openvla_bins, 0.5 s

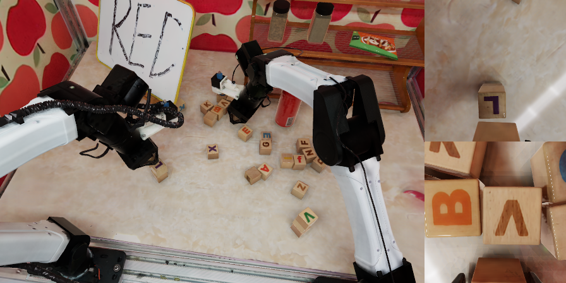R 74 -77 877, -27 39 88, 55 -69 48, 45. L -142 30 672, 27 36 89, 62 64 -45, 29. Camera 695, 0 -57 -82

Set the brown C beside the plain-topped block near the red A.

128 128 128 126 128 127 48 129 140 145 122 126 130 48
